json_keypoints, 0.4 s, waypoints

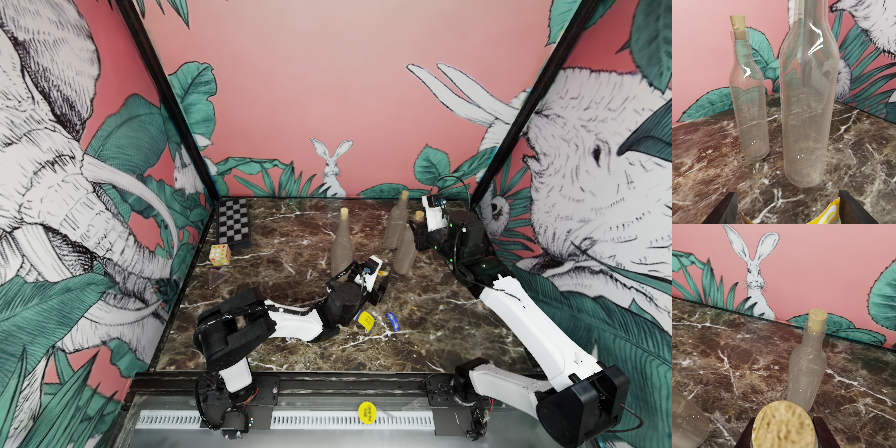R 367 -176 299, 88 30 -37, 32 -95 0, 29. L 277 -75 186, 78 -62 -8, -62 -79 1, 60. Camera -130 60 881, 64 -1 -77, 0 -100 2
{"right": {"points": [261.3, -212.1, 343.6, 358.8, -152.5, 299.5, 374.9, -199.2, 299.4]}, "left": {"points": [183.4, -0.8, 195.8, 252.5, -106.4, 186.2, 302.2, -43.4, 185.7]}}

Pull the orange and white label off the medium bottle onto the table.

{"right": {"points": [304.6, -288.7, 311.3, 399.4, -228.0, 268.4, 408.6, -245.8, 268.3]}, "left": {"points": [156.2, 55.4, 193.5, 202.8, -39.3, 125.4, 253.9, 14.7, 125.9]}}
